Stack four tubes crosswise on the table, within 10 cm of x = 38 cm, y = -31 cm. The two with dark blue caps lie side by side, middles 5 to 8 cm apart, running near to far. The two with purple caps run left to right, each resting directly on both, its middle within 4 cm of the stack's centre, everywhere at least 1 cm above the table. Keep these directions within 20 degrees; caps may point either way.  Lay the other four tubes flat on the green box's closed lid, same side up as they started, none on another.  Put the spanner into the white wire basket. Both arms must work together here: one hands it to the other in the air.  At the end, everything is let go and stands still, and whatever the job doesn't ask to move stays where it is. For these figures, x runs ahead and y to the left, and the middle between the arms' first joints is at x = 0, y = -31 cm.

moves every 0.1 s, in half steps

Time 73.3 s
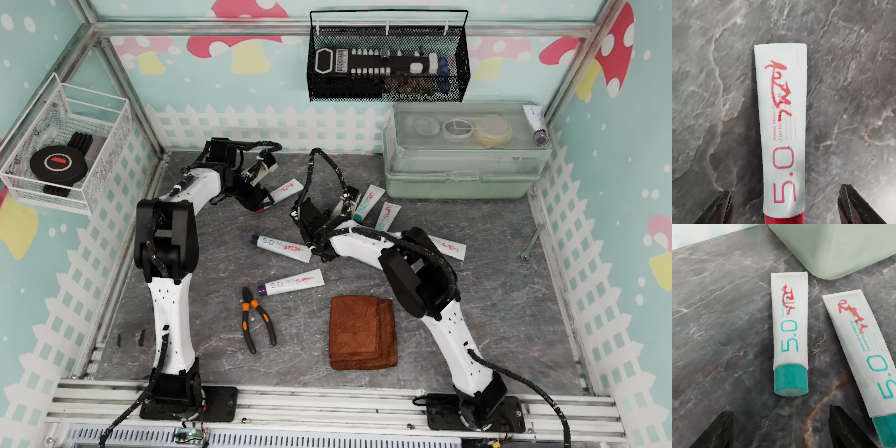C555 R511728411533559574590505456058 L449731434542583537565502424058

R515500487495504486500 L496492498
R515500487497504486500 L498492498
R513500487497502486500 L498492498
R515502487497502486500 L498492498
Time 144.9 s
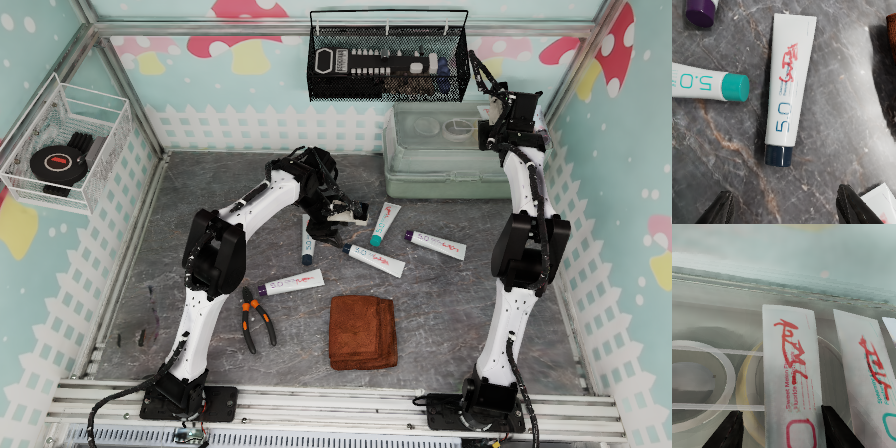C555 R601684454506557582599484504048 L504721394548587490472504404056

R491416476510500498500 L514530489496516510500
R491408478514500497500 L514530489496514510500
R489400476514500497500 L513532487496514510500
R489396476516500497500 L509528488494512508500
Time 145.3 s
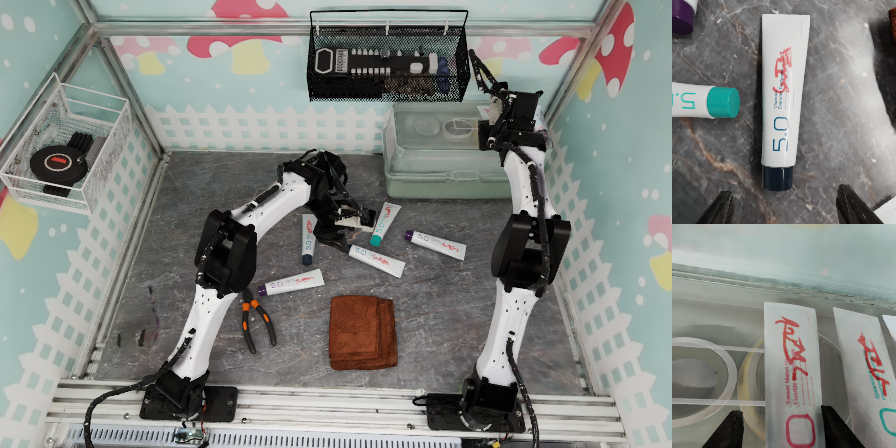C555 R601684453506557582599484504048 L508725393545588486466503406056

R489392476516500497500 L506524490496510508500
R491390476518500497500 L502518492496508506500
R491392478518500497500 L502518492496508506500
R491390478520500497500 L502518494496508506500
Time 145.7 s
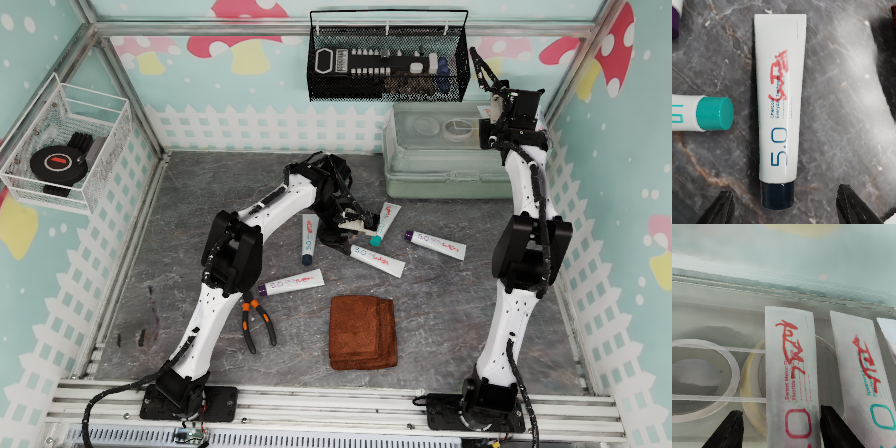C555 R601681452506556582599484504048 L510728392544589485463502407056

R489392478518500495500 L504518492496508508500
R491396478518500497500 L500516492494506508500
R491402480516502497500 L496510490496504506500
R493408480516502497500 L490506492496502506500
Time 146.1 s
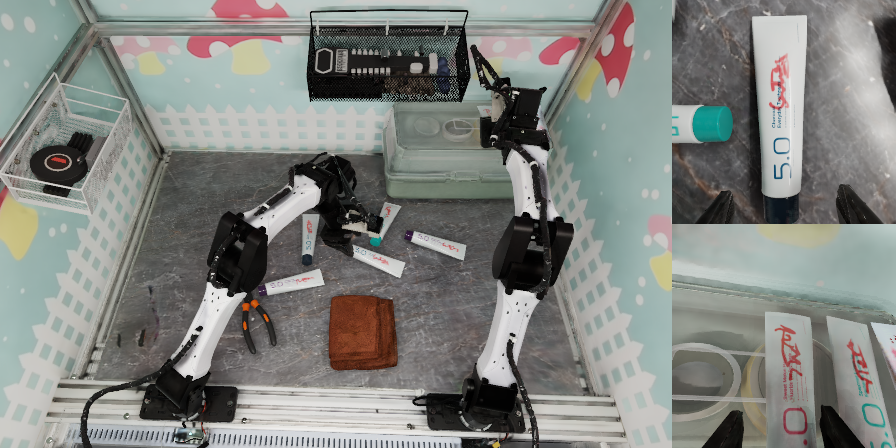C555 R601680452506556583599484504048 L512729392543589483461502408056

R493408482516502497500 L488506493496502506500
R495408482516502495500 L488506493496502506500
R493408482516502495500 L488504493496502506500
R495414482516502497500 L490504494
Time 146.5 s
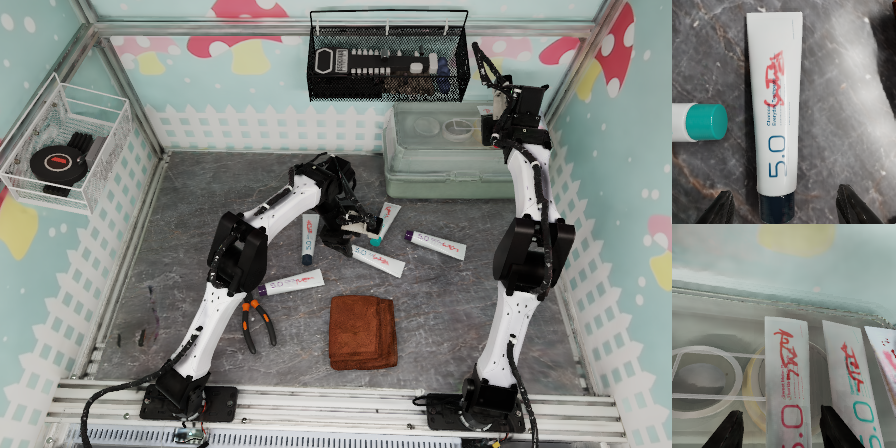C555 R601675451506553584598483504048 L511729392541589482460500408056

R497430488512502497500 L494504496
R498462494508500498500
hold
R500528502494500500500
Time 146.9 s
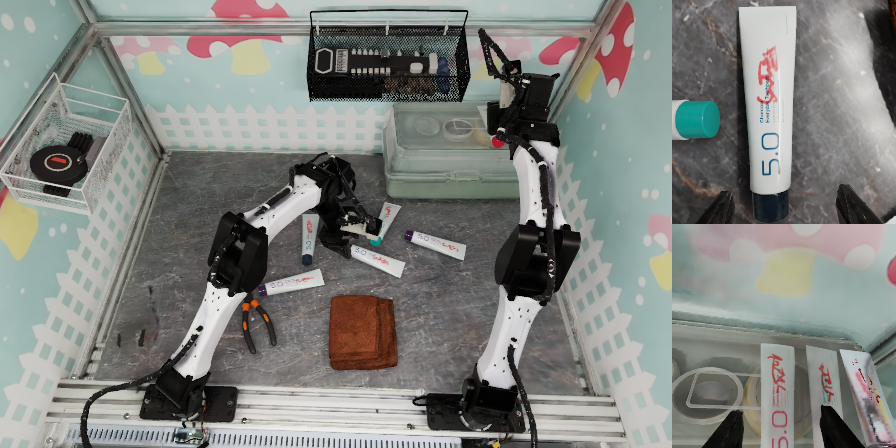C555 R600664449507547588598481503048 L510730391540590481460499408056

R500532504494500500500
R500530504494500500500
R500528504
R500518504
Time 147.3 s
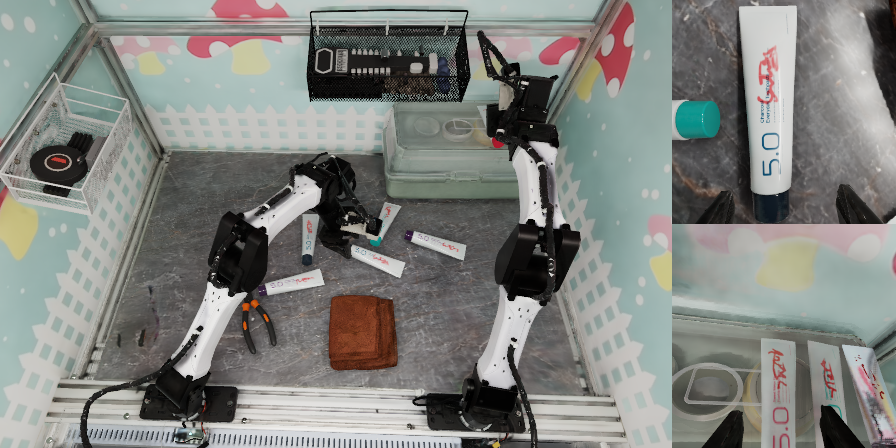C555 R600666449507549587598482503048 L510730391540590481460499409056

R500516504
R500510506
R500508506
R500506506
R500506506
R487498479494490500500 L510502506
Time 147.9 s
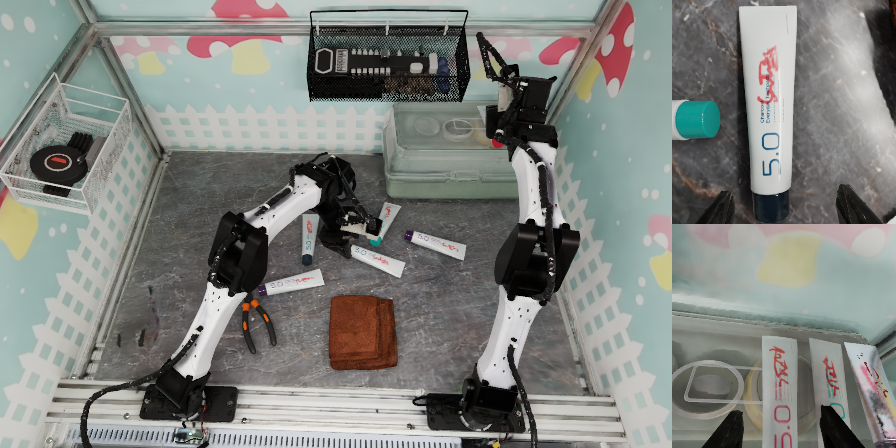C555 R600667449507549587598481503048 L510730391540590482460499408056

R476488451488480501500 L521506511
R473484441486478501500 L522508509500502500500
R464474420484470501500 L520522495
R453462404488464501500 L517532481494502502500
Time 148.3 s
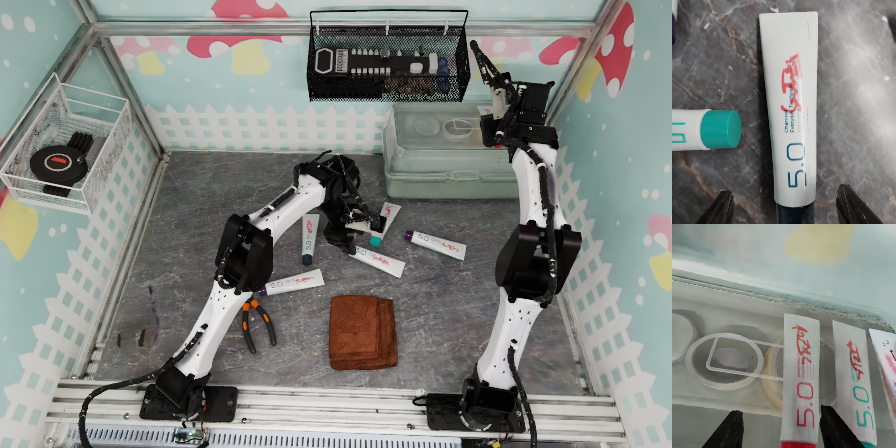C555 R596671444498557582597482515048 L514731394541590483459501409056

R460462410490468500500 L515530481
R464478408488464501500 L519540483
R464496410486462501500 L521548483
R468508419486466503500 L517544485
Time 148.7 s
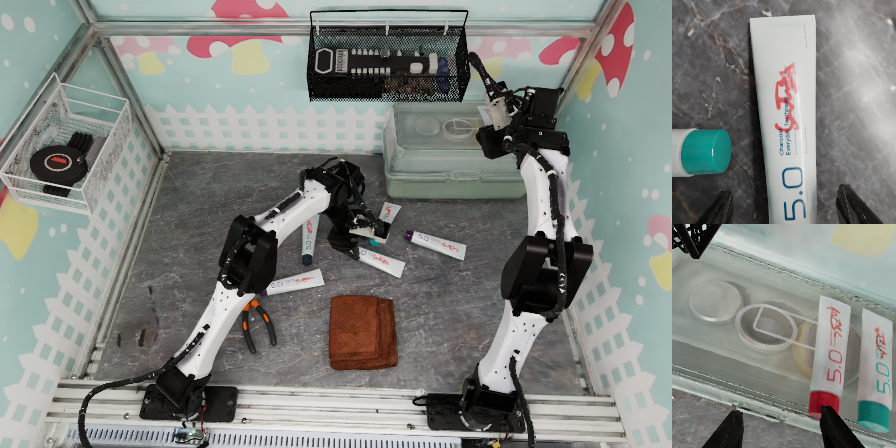C555 R591671433485562577593483532048 L516735392540590482457501409056

R466518421484464503505 L513538487
R464520420486460503505 L508528494
R469514427490466502500 L504522496
R470520425488464503500 L504520494
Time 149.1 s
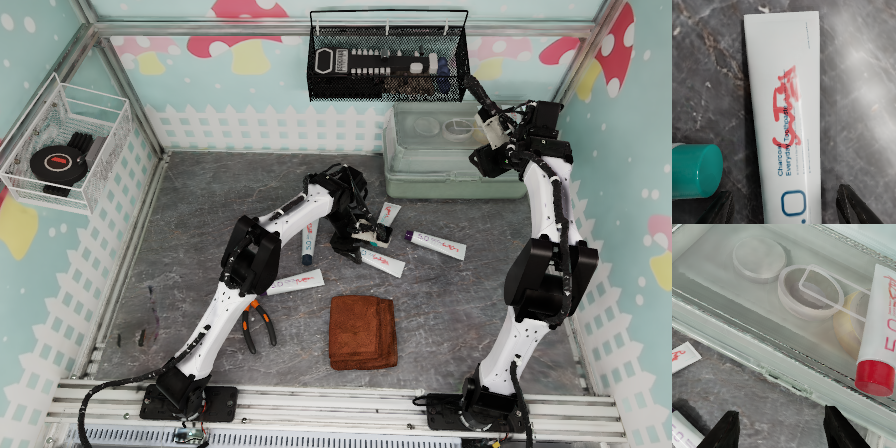C555 R587679425474569567587487547052 L517738392541590482457501409056

R469522427490460502500 L504520494
R473516435492466504500 L502520492
R473526433490464504505 L502522492
R471530431490460504505 L500524490496496502500
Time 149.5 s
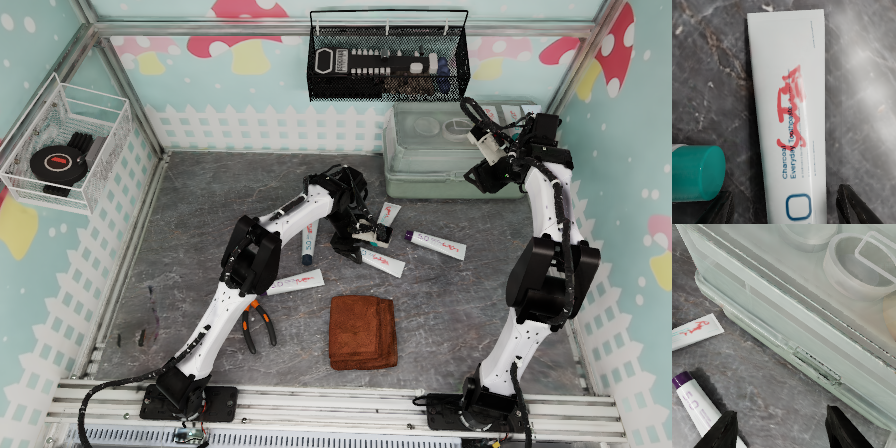C555 R584687419464573558578490562056 L518739392541590482458502409056

R473522437492464504500 L500522490496498502500
R473534435490464504500 L500518490
R473544435488462505500 L504508494
R475544439488466507500 L504508494
